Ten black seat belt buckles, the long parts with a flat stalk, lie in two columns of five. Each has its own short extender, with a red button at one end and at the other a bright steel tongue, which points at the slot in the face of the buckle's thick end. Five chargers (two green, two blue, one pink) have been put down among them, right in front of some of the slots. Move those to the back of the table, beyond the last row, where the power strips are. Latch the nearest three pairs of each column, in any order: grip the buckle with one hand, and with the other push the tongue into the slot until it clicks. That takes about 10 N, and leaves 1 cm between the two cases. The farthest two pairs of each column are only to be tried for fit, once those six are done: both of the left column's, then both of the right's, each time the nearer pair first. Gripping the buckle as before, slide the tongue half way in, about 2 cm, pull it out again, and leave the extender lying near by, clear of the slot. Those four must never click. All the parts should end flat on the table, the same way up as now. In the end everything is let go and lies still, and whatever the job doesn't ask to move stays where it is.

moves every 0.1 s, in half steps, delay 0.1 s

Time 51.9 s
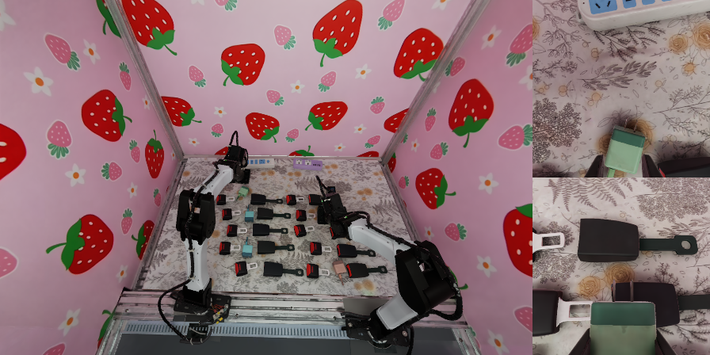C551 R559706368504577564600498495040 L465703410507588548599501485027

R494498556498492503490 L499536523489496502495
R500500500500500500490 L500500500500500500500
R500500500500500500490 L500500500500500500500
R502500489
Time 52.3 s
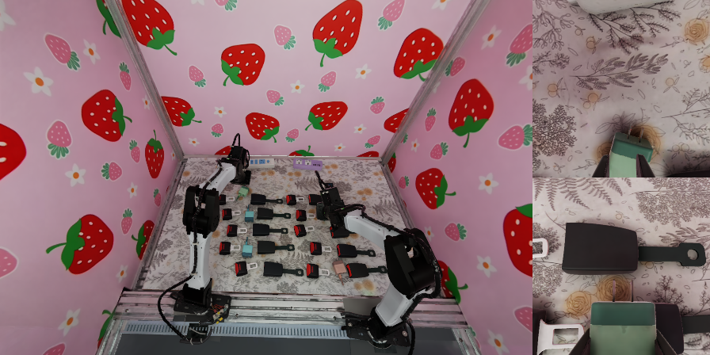C551 R561711372505581559600496496040 L465710411505591541599501485021

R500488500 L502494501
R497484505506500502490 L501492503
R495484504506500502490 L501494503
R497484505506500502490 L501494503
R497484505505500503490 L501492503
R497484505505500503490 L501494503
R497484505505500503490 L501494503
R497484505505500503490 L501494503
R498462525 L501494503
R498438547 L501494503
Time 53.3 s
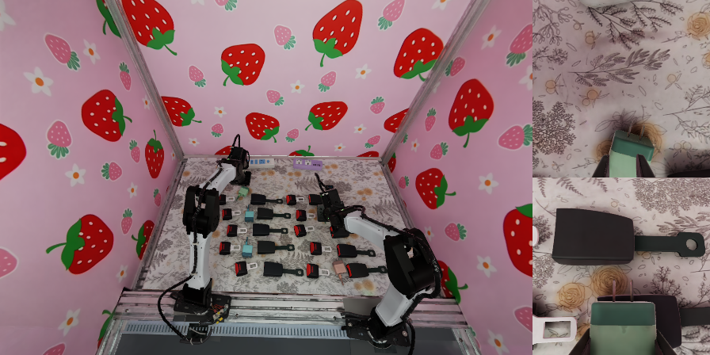C551 R561712371506582557600495496040 L465711410505592540599501485021

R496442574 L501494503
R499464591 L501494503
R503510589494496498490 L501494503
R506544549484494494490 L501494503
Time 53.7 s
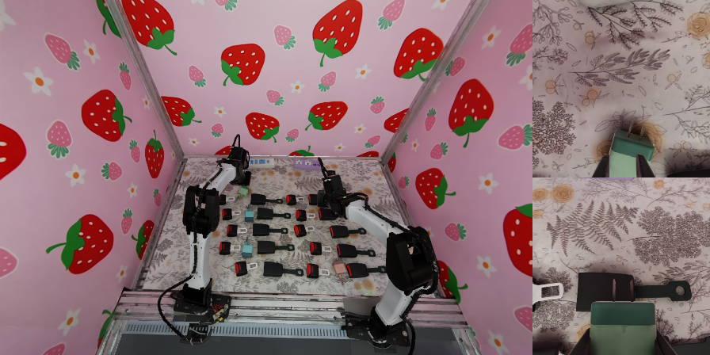C551 R561699384505576564600499493040 L465711410505592540599501485021

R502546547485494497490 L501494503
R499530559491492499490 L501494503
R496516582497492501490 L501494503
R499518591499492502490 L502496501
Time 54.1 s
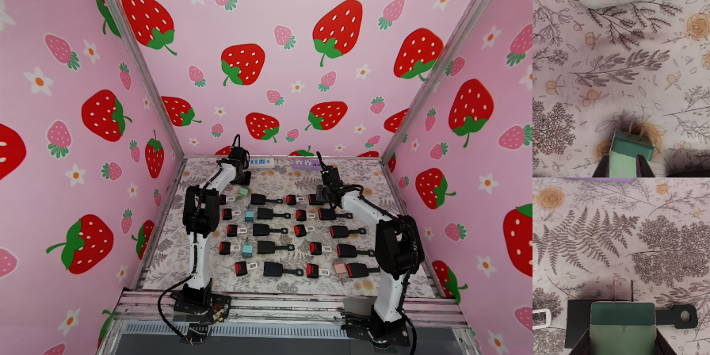C551 R561703394506579562600497494040 L465710411505591540599501485021

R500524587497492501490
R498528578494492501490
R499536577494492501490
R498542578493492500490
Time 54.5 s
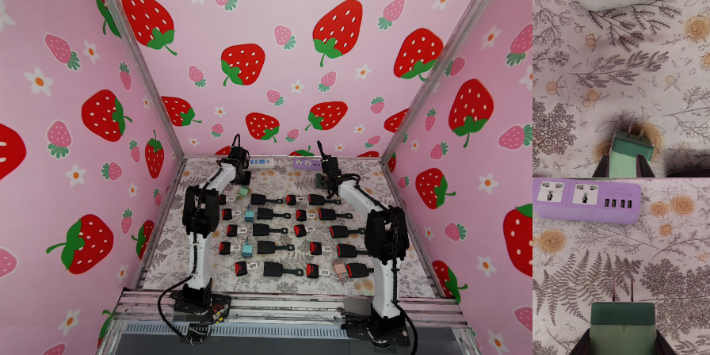C551 R562702409504576564600499495040 L465710411505591541599501485021

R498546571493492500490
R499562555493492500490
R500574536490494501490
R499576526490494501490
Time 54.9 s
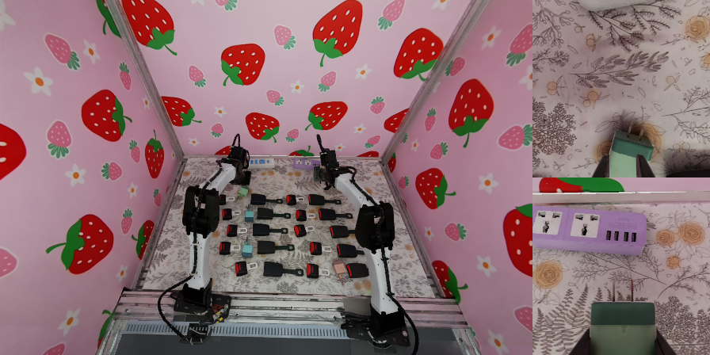C551 R562705421503575566600499496040 L465710411505591541599501485021

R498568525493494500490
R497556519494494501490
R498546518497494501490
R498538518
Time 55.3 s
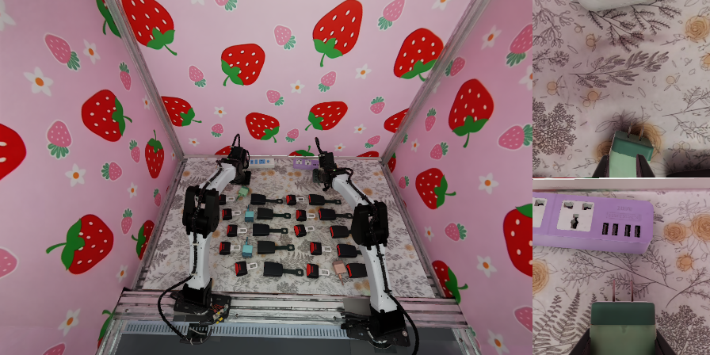C551 R562713423503577564600499496040 L465710411505591541599501485021

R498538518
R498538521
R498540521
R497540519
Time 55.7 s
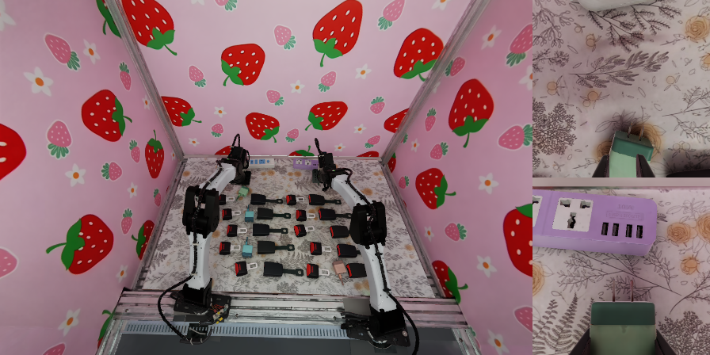C551 R562715425503577564600499497040 L465710411505591541599501485021

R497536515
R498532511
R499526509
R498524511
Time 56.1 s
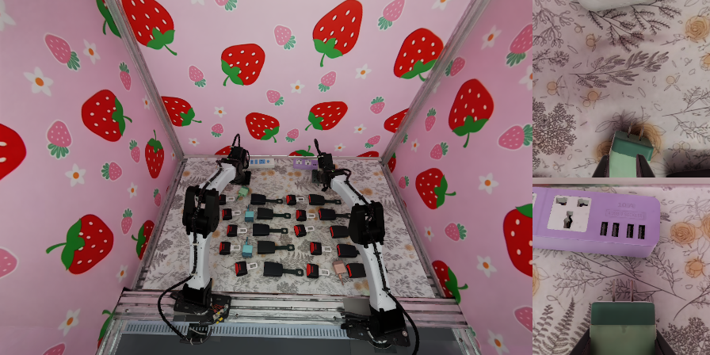C551 R562717426503577563600499497040 L465710411505591541599501485021

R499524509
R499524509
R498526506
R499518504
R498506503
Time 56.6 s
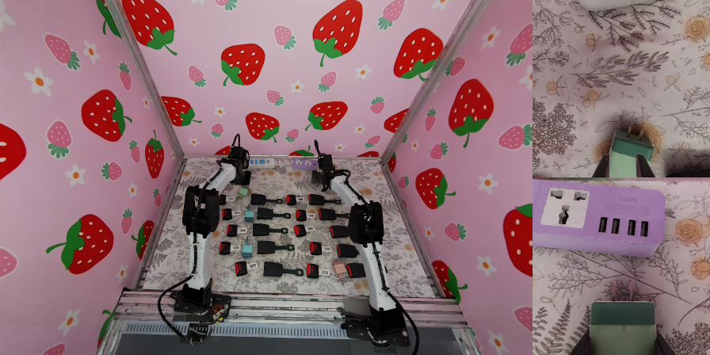C551 R562720426502578563600499498040 L465710411505591541599501485021

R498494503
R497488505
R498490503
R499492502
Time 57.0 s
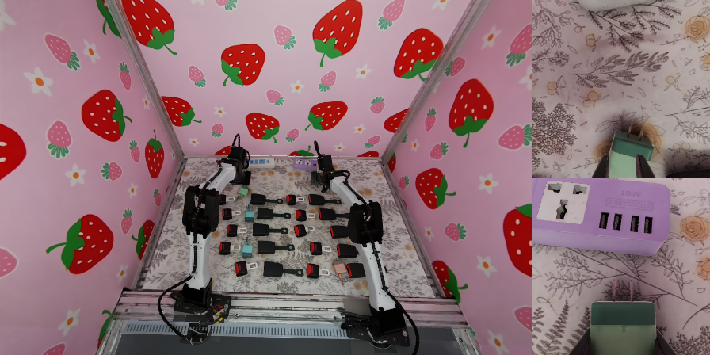C551 R562721427501578563600500499040 L465710411505591541599501485021

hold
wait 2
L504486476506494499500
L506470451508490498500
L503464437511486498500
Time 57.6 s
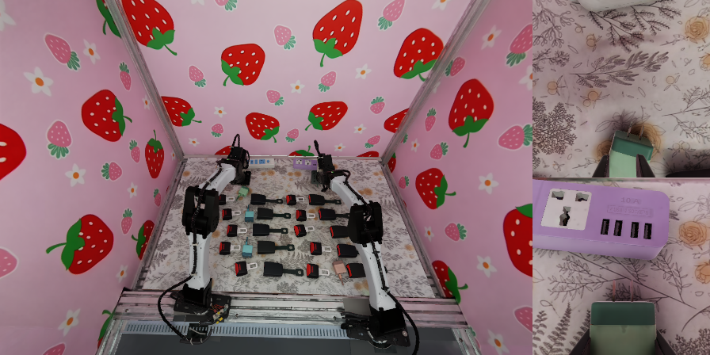C551 R562720427501577563600500499040 L464710409505591541599501486021

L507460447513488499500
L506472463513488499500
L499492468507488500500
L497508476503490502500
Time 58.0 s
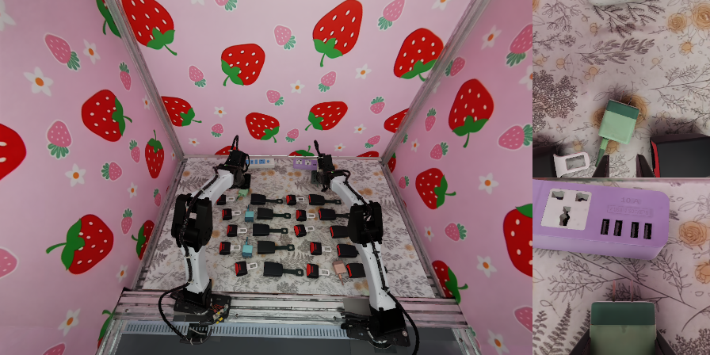C551 R562720427501577563600500499040 L466701400505588548600500490021

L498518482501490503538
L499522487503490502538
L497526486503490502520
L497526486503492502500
